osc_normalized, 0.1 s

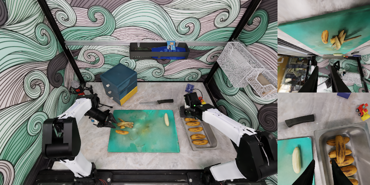R 360 -248 98, 48 -7 -87, -12 -99 1, 42. L 265 207 118, -13 -67 -73, 98 -17 -1, 28. Camera -58 58 799, 65 0 -76, 0 -100 0

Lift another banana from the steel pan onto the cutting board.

[0.004, -0.067, 0.000, 0.003, -0.001, 0.001, 0.09, 0.000, 0.000, 0.000, 0.000, 0.000, 0.000, 0.38]
